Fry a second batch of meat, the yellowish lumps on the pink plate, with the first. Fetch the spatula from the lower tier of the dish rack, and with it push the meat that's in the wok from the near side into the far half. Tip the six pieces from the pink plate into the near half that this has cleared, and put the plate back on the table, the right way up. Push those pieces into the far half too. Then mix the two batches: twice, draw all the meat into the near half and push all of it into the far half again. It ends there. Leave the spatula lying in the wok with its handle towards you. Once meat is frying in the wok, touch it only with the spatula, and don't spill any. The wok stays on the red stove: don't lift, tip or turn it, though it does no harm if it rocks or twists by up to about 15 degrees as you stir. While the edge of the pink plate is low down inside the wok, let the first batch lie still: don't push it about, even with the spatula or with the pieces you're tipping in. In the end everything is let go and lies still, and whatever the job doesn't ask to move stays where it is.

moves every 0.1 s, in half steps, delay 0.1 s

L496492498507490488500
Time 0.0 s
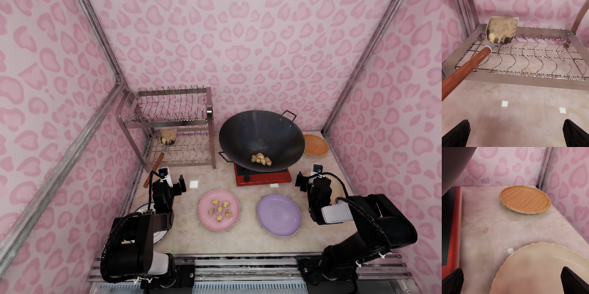C549 R607695372526529592596491475094 L438691367491532594599494511095

L493486496511482476500
L491478495516474466495
L487470495521470461495
L482464495526466457495
L478460495528464456500
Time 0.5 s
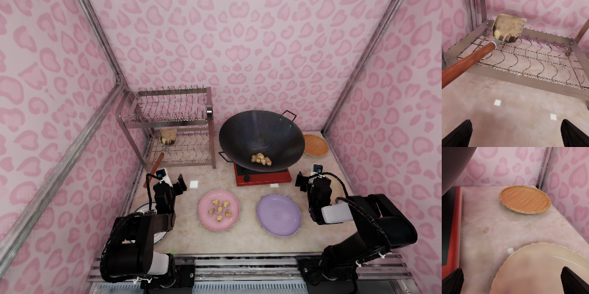C549 R607695372526529592596491475094 L438691366486531594596479521090

L475458491531464455500
L475458491533464456500
L473458490533464456495
L473458490533464456495
L474460488533466456495
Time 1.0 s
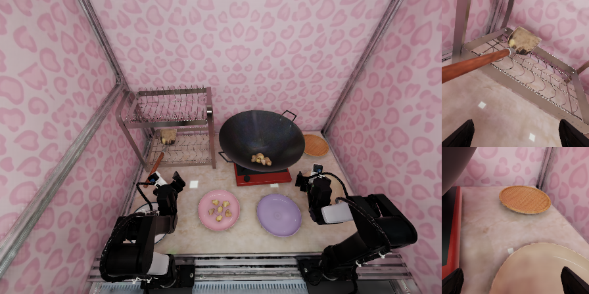C549 R607695372526529592596491475094 L436688365476525594583455533086

L474460488535466455500
L477458488537468456500
L478456490539468457500
L478458490539468457495
L478460490539470457495
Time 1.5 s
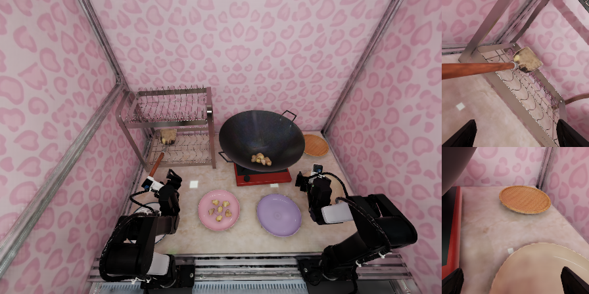C549 R607695372526529592596491475094 L433684364463517591559429537081

L475464491539470457495
L474468493537470456500
L471480495537470456500
L470488497535470455500
L464502499533468456495
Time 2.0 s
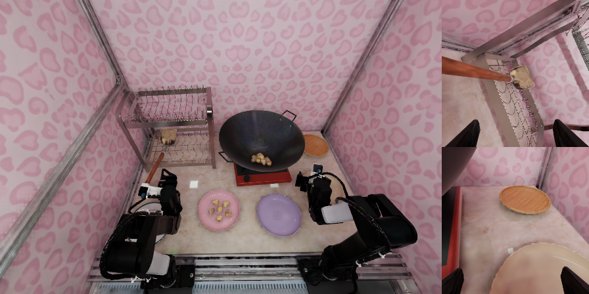C549 R607695372526529592596491475094 L430681362452511587536412531075

L460508499533466456495
L454518496532466458495
L455522494528468461500
L458518493524472468500
L463510493523474474500
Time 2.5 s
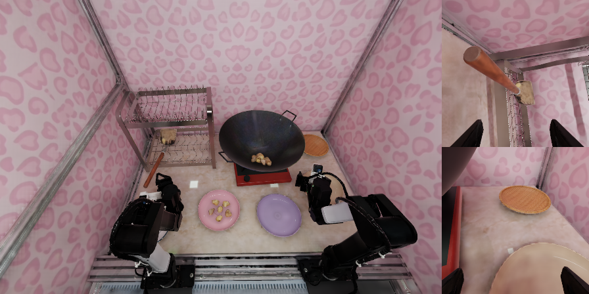C549 R607695372526529592596491475094 L423688362440515579506403523069

L469508495520478479500
L473508495516482484500
L475504496514484487500
L476502498513484489500
L479504498512486491500
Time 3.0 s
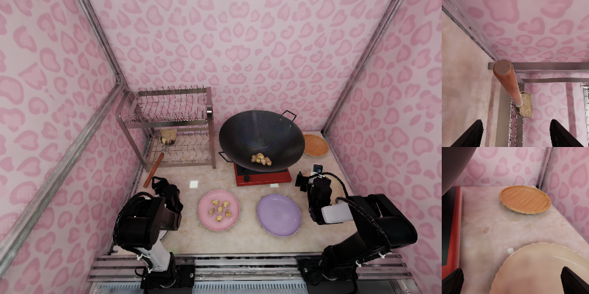C549 R607695372526529592596491475094 L420691360435517574493402517069

L479504498509486491500
L479504498509486491500
L482498499507488495500
L487498500505492498500
L488496498503492499500
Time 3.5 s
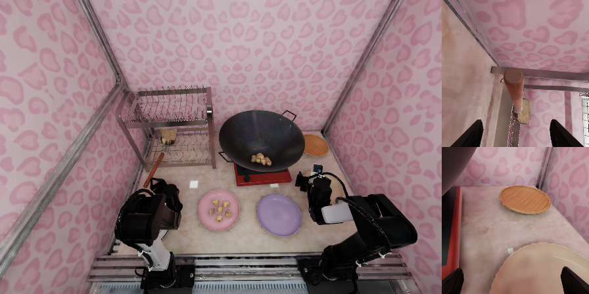C549 R607695372526529592596491475094 L418693360432518571487402513069

L489496499503494499500
L489496499503494499500
L489496499502494501500
L491496500
L495498502
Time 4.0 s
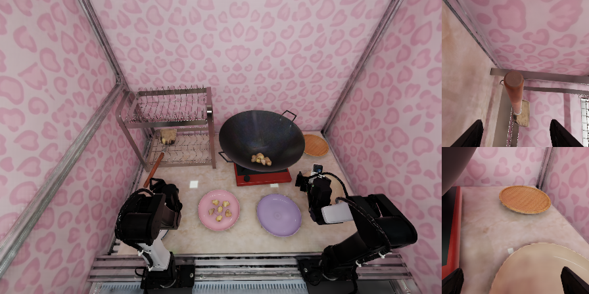C549 R607695372526529592596491475094 L417693360431518570486402511069

L497500501
hold
hold
hold
L483504511501500498494
L464512521502498496494
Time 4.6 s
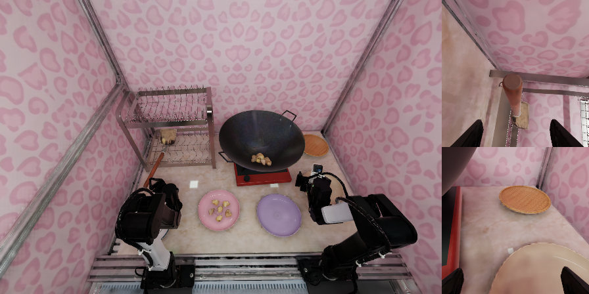C549 R607695372526529592596491475094 L416693360430518569486402511067

L454516534500500496492
L462514541502504496495
L484506534502508496500
L489506533501510498493
L490506531501510498493
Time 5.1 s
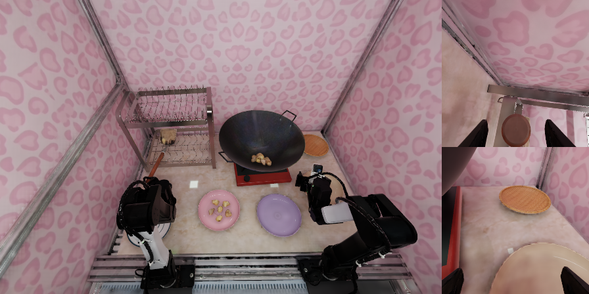C549 R607695372526529592596491475094 L407695364426519565484402510059

L486508531498510499500
L494506524498508499500
L498504521499508502494
L500506521497508501494
L496508520497508501500
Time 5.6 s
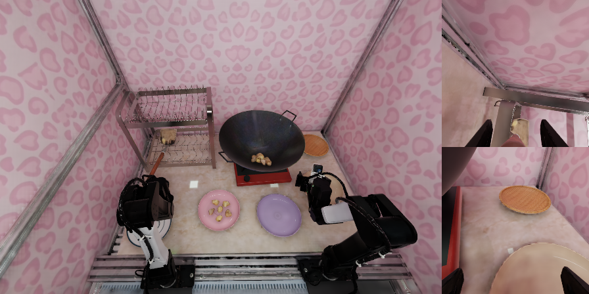C549 R607695372526529592596491475094 L403696368427518566483402509048

L494504519497508501500
L494506519497508501500
L497508519497508501500
L501508514497508501460
L505504512497506501460
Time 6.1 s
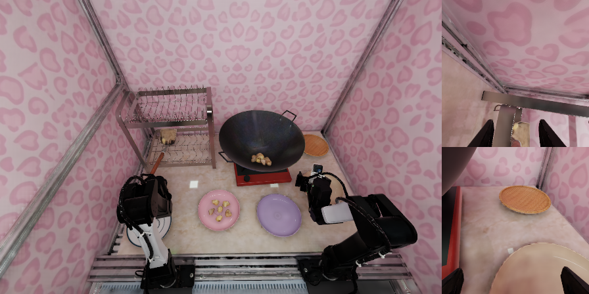C549 R607695372526529592596491475094 L401697371428518566483402509037

L507500508498506499473
L507502508498506499483
L507502508498506499482
L507502508498506499482
L507502508
L506502506
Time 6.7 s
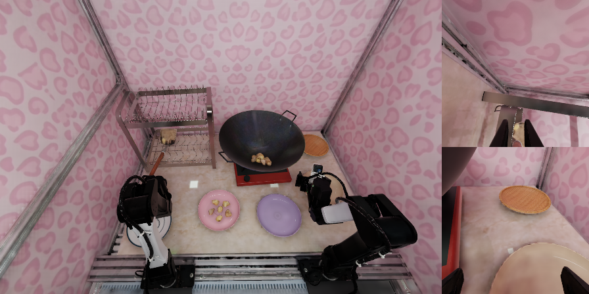C549 R607695372526529592596491475094 L400697371428518567484402510018

L504502505
L505502503
L504502502
L504502502
L504502502
L504502502
hold
